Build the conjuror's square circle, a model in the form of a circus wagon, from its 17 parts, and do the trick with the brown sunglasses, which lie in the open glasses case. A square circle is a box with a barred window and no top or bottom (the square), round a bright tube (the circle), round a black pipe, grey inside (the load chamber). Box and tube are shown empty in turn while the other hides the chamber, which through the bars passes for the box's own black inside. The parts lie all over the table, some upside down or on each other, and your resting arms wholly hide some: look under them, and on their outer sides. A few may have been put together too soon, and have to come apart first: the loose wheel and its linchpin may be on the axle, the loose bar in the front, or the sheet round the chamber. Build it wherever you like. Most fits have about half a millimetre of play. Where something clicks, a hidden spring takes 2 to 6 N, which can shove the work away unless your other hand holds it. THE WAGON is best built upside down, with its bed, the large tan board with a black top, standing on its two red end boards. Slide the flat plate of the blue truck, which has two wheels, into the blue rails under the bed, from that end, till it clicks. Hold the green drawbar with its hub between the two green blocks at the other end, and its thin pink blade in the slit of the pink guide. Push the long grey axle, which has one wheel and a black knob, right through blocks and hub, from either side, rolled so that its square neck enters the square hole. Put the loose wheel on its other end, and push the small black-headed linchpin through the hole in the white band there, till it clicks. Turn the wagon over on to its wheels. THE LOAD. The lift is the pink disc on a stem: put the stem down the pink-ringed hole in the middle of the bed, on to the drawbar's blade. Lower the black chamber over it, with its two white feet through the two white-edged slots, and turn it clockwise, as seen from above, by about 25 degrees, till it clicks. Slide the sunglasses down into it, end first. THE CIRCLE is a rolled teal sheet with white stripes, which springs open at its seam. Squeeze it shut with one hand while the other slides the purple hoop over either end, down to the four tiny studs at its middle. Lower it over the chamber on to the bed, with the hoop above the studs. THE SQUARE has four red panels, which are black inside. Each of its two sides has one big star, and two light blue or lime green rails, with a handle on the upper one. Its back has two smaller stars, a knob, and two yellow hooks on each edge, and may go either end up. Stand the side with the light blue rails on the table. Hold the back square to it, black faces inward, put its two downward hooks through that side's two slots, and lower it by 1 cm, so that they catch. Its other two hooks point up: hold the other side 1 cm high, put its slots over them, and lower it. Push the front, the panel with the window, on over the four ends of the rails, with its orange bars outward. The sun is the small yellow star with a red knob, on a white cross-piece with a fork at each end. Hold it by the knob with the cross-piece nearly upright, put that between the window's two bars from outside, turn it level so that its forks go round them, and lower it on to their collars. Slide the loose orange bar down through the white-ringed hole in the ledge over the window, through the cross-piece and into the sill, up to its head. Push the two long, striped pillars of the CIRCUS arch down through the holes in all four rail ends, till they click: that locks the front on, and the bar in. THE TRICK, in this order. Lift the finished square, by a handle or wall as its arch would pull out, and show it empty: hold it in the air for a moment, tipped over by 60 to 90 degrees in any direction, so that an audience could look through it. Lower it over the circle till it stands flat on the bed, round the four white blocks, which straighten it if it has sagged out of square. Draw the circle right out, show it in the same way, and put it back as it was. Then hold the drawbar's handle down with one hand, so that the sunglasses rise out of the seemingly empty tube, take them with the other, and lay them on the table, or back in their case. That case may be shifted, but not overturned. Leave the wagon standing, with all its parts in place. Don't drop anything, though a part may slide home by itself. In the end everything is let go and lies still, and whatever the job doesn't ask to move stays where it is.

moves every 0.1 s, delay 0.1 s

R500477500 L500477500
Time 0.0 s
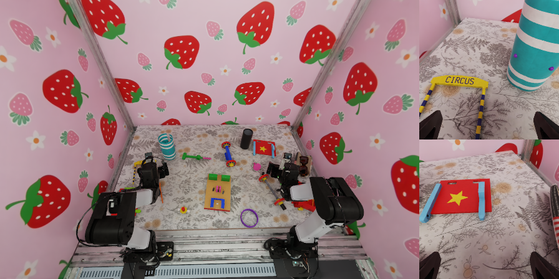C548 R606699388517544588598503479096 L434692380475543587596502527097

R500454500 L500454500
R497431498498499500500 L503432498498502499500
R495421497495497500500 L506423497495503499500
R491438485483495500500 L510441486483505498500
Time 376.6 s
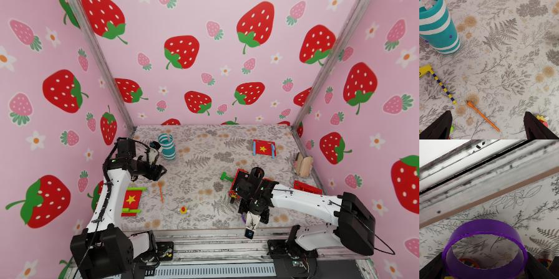C548 R556703318500600503407499537081 L451666360537577552585494448076

L497465544522515485500
L495464547523515484500
L497462546524517484500
L498460545525517484500
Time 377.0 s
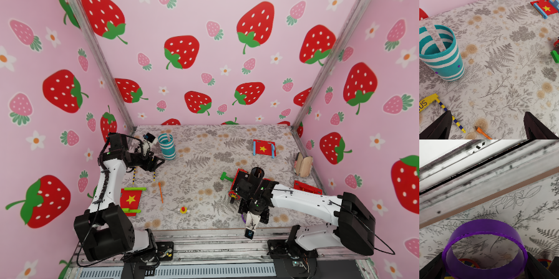C548 R556703318500600503407499537081 L447660373554561558578489438076

L497459544525517484500
L496459542525516483500
L495461541524516483500
L494462540524516483500
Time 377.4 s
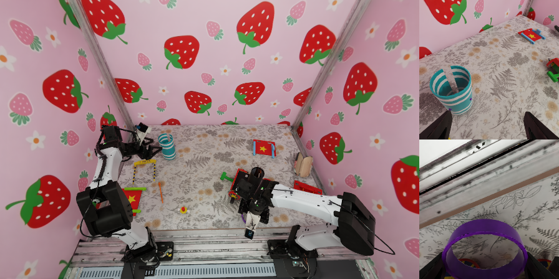C548 R556703318500600503407499537081 L444654386567543560570490429076

L494467538523515484500
L494472535522514484500
L495483530520513485506
L494490527518512487506
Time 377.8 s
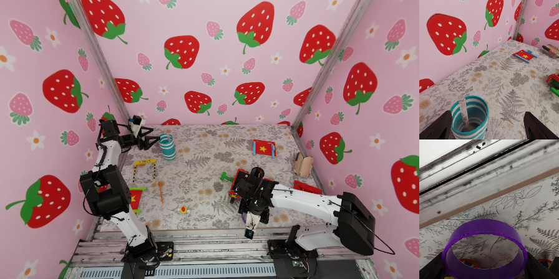C548 R556703318500600503407499537081 L442650398578522558561493421077

L494502522516511489506
L495514517514509491500
L497527509510507494506
L498533505508506497505
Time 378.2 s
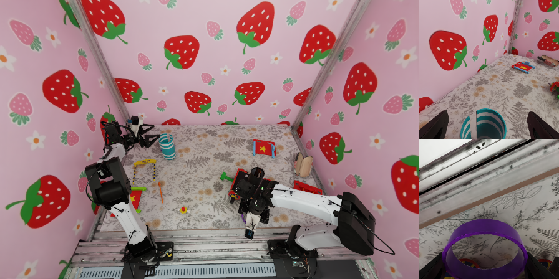C548 R556703318500600503407499537081 L440655406584506554554495416085

L498527502508505499500
L498529500507504500506
L499535499506503500506
L499539499504502501500
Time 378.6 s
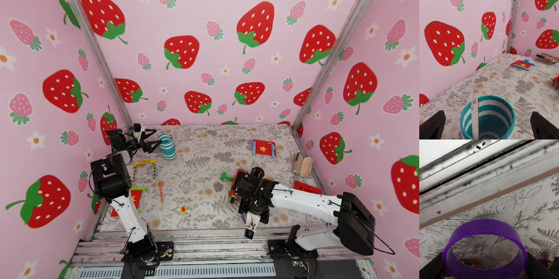C548 R556703318500600503407499537081 L440668407586502552552498415093

L498541499503502501500
L498539499503502501500
L498537499504502501500
L499536498504501501500
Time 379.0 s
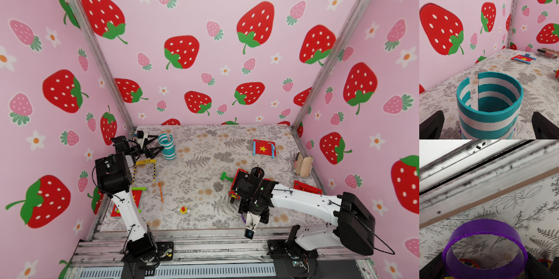C548 R556703318500600503407499537081 L440679408586502552552497414093

L499532497504501501500
L499528497504501501500
L498524498504501501500
L498523498
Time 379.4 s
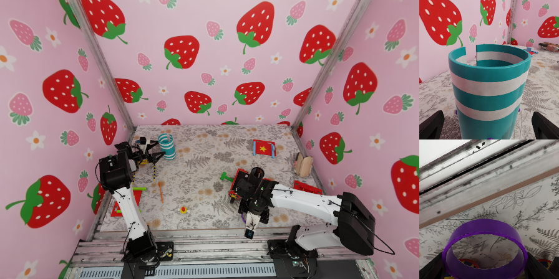C548 R556703318500600503407499537081 L440689407586502552552499414093

L498516498
L498515498
L498514498
L499515498
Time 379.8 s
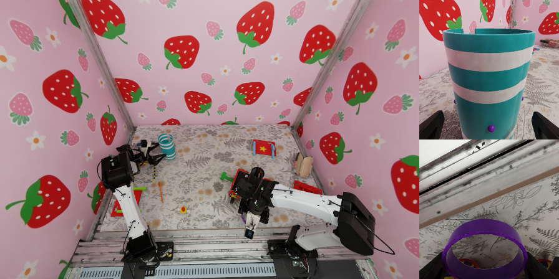C548 R556703318500600503407499537081 L440694407586501552552501414093

L498513498
L498511498
L498510498
L498512498
